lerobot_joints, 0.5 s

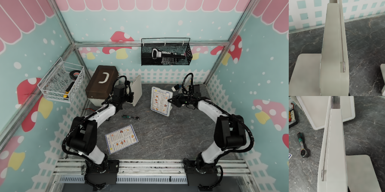R joints 5 97 66 -17 -48 -20, 401 -139 184, 36 78 -50, 78 -55 -29, 12. L joints -17 94 60 4 8 -2, 455 143 192, 78 -38 -50, -38 -92 11, 12. Camera -119 48 881, 62 0 -78, 0 -100 0
{"right_j1.pos": 5.0, "right_j2.pos": 96.5, "right_j3.pos": 65.9, "right_j4.pos": -17.2, "right_j5.pos": -48.0, "right_j6.pos": -19.8, "right_grip.pos": 13, "left_j1.pos": -17.2, "left_j2.pos": 93.5, "left_j3.pos": 60.4, "left_j4.pos": 3.7, "left_j5.pos": 8.3, "left_j6.pos": -2.2, "left_grip.pos": 13}

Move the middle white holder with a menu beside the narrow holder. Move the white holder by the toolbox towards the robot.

{"right_j1.pos": 11.2, "right_j2.pos": 95.2, "right_j3.pos": 58.9, "right_j4.pos": 10.2, "right_j5.pos": -13.8, "right_j6.pos": 7.0, "right_grip.pos": 0, "left_j1.pos": -13.0, "left_j2.pos": 91.5, "left_j3.pos": 64.1, "left_j4.pos": -14.5, "left_j5.pos": 39.2, "left_j6.pos": 21.3, "left_grip.pos": 0}
